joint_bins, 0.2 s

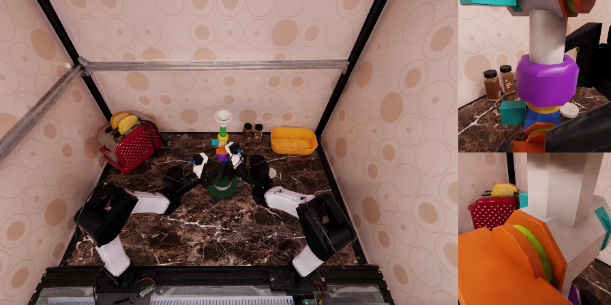R joints 34 92 46 42 -20 -2, 389 -30 230, 66 75 -6, 75 -66 -1, 72. L joints -34 103 43 60 19 0, 377 -7 188, 62 -79 -1, -79 -62 1, 45. Camera -131 -52 878, 64 -1 -77, -1 -100 1

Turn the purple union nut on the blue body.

117 134 136 123 87 124 210 140 134 138 123 168 129 98
